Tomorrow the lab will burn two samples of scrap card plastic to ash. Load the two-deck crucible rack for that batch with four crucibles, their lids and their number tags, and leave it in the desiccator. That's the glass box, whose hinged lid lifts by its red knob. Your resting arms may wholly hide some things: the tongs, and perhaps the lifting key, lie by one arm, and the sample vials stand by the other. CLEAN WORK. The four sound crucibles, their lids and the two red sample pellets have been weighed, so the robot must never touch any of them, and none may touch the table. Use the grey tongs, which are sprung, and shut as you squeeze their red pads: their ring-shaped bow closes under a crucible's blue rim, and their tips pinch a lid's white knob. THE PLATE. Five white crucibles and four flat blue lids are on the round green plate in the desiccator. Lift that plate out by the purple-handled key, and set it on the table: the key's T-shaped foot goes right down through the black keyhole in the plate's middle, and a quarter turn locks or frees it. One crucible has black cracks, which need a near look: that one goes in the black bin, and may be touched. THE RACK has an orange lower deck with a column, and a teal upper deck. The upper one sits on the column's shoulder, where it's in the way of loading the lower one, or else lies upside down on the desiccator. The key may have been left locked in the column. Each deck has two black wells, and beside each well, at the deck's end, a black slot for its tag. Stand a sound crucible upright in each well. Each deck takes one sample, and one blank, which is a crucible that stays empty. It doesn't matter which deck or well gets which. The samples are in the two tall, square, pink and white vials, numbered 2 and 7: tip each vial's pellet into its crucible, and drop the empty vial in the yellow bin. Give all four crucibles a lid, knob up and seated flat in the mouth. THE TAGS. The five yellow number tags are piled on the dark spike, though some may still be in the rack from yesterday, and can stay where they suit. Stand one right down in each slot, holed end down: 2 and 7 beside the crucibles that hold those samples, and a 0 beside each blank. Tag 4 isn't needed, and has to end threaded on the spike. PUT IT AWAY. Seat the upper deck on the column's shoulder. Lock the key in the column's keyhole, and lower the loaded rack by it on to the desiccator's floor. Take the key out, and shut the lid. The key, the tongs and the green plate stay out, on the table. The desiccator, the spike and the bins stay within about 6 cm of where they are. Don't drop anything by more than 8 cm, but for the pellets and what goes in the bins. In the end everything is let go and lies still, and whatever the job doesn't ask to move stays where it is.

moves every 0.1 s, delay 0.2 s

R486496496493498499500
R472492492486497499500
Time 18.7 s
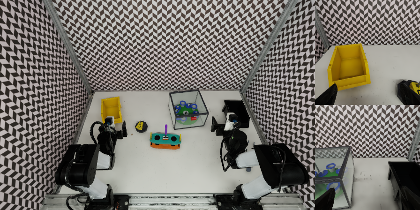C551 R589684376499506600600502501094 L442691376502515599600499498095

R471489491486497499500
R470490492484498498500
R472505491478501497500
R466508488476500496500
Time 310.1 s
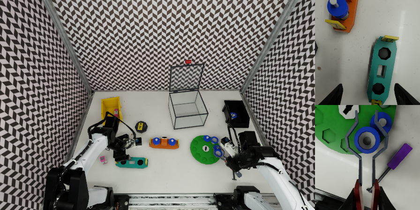C551 R589703319491597522590499543028 L464702335539592510511506401078

R498499502 L502517480493509501500
L502517482493508502500
L502516483493507502500
L502515483493507502500
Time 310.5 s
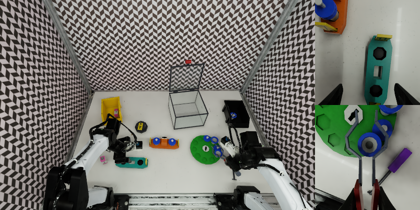C551 R588702320488596525589500545028 L465704333539592506503506400078

L501515483493506501500
L500513484493505501500
L500510485493504501500
L500508485493503501500
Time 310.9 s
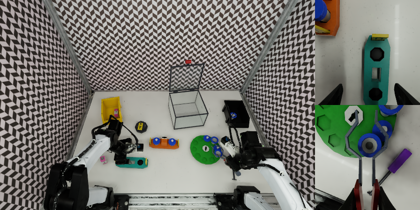C551 R588702320487596525589500545028 L466707332538592504498505400078

L500507486493502501500
L500507486493502501500
L500507486493501500500
L500506486493501500500
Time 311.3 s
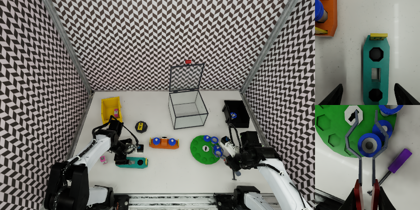C551 R588702320487596525589500545028 L466708332538593503496505400078

L500504489495501500500
L500502493496500500500
L500501496
L501500498
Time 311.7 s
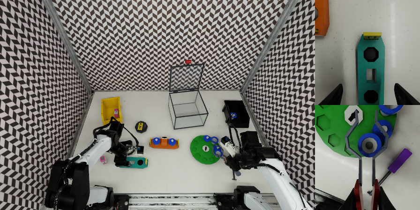C551 R588702320487596525589500545028 L465709329537593499495501400078

hold
hold
hold
hold
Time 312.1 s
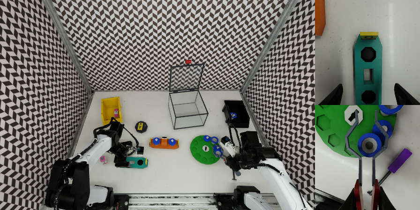C551 R588702320487596525589500545028 L465709328537593497495499400078

L501509500
L501517500
L501518500
L501517503
L502513507504500499500
L502513507504500499500
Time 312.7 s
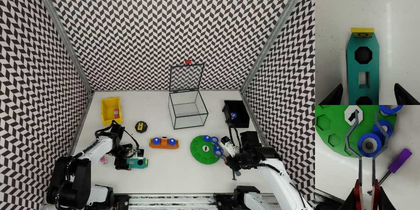C551 R588702320487596525589500545028 L465714326536593494495496400078

L502509507503500499500
L502507507503500499500
L502507507503500499500
L501508505
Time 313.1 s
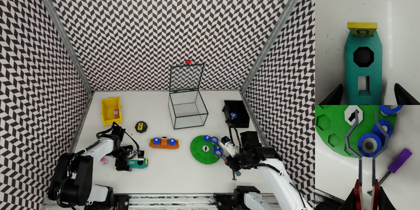C551 R588702320487596525589500545028 L465718327536593495495497400078

L501509504
L501509504
L501506505
L501503505
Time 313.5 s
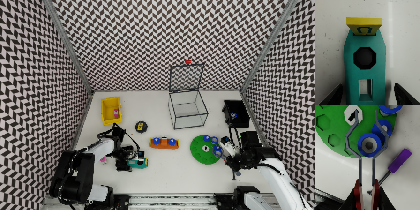C551 R588702320487596525589500545028 L465721327536593496495497400078

L501501505
L501500504
L501500503
L501500502
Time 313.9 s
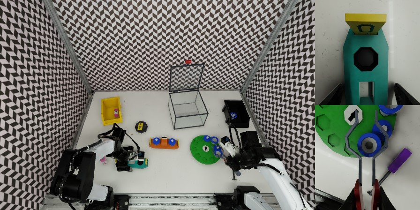C551 R588703320488596525589500545028 L465722327537593496495498400078

hold
hold
hold
L500500500500500500471
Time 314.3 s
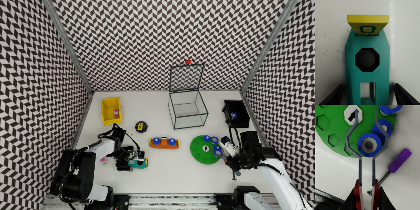C551 R588703320488596525589500545028 L466722328537593497495499400078

L500500500500500500471
L500500500500500500484
L500500500500500500493
L500500500500500500493
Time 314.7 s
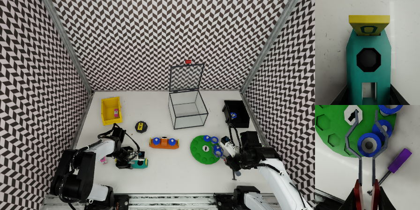C551 R588703320488596525589500545028 L466722328537593497495499400056

L500500500500500500493
L500488500
L500476500
L503454503
L506435508
L513427512
L517429508
